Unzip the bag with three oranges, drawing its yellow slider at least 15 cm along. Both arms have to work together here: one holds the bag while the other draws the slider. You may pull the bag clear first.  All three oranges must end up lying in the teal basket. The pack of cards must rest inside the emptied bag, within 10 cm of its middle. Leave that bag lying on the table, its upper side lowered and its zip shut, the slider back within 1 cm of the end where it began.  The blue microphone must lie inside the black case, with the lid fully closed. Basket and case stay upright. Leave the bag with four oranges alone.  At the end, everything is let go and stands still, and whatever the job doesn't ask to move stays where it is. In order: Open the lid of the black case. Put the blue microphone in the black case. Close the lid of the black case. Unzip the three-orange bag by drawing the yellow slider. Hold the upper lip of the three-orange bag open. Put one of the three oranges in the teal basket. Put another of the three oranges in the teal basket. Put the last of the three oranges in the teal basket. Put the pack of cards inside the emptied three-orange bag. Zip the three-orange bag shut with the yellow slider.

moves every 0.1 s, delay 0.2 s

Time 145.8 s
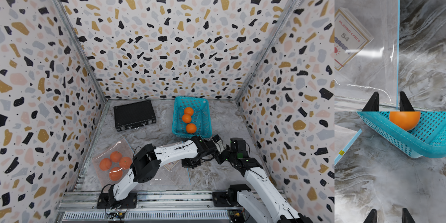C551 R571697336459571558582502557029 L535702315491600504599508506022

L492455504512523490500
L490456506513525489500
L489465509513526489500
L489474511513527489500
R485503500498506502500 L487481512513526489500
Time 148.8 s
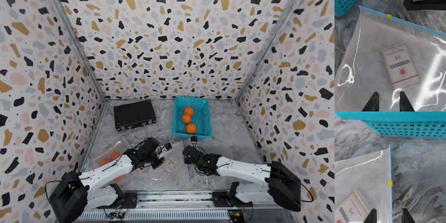C551 R536702334480574564598520506029 L501699325556578529544501410022

L498515494499503499500
L497515494498503500500
L496515493498503501500
L495515492497502502500
L494515492497502502500
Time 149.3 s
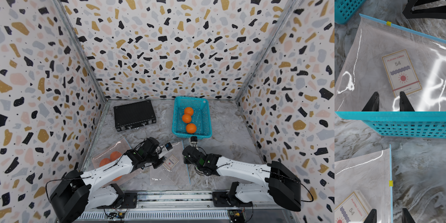C551 R535702334480574564598521507029 L503699326559575530543502410022

L494515492497502502500
L494514492497502502500
L494514492497502502500
L494514492497502502500
L494514492496502502500
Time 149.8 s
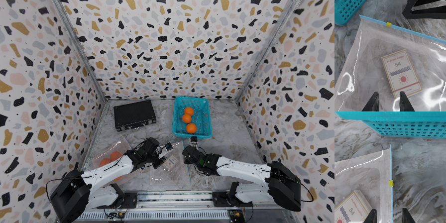C551 R535702334480574564598521507029 L503699326559575530543502410022

L493514492496502502500
L493514492496501503500
L493514492496501503500
L493514492497501503500
R498509507 L493514492496501503500
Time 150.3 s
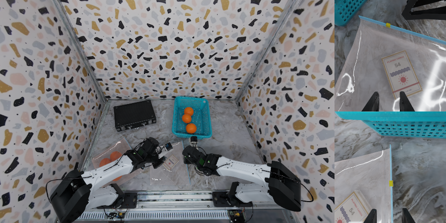C551 R535702334480574564598521507029 L503699326560574530543502410022

R496516513 L493514492496501503500
R496520517499499500500 L493514492496501503500
R498514513 L493514492497501503500
R497511511 L493514492496501503500
R497510509 L493514492496501503500
R498513509 L493514492496501503500
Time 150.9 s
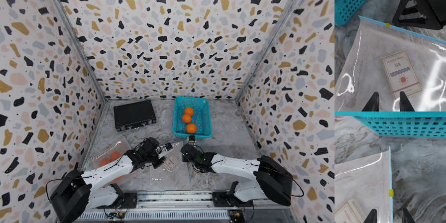C551 R533707339480575563598521506029 L503699326560574530543502410022

R500513508 L493514492496501503500
R500511507 L493514492496501503500
R501510506 L493514492496501503500
R501510506 L493514492496501503500
R501510506 L493514492496501503500
